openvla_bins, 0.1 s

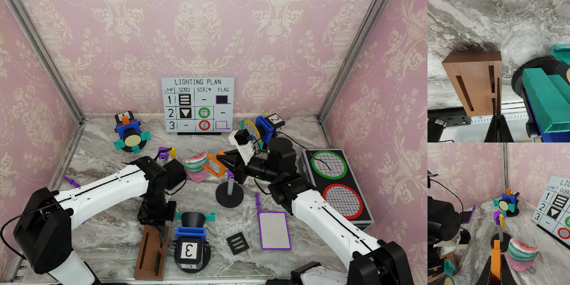R 22 43 749, -87 -22 45, 48 -61 63, 8. L -160 261 784, 2 79 61, 100 2 -6, 3. Camera 879, 1 -63 -77

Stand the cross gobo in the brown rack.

128 128 128 128 128 128 0 128 128 128 128 128 128 0
